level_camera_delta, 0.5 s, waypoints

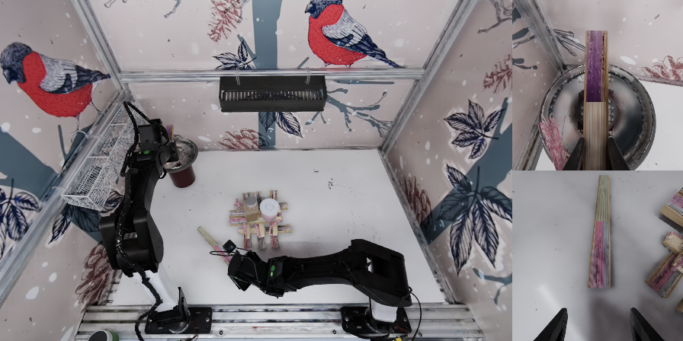R -73 836 269, -49 76 44, 67 0 74, 59. L -341 647 630, -14 63 77, 98 0 18, 22. Camera 895, -1 77 63, 100 1 0

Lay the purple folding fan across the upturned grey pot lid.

R496488512505506504501 L500500500500500500490
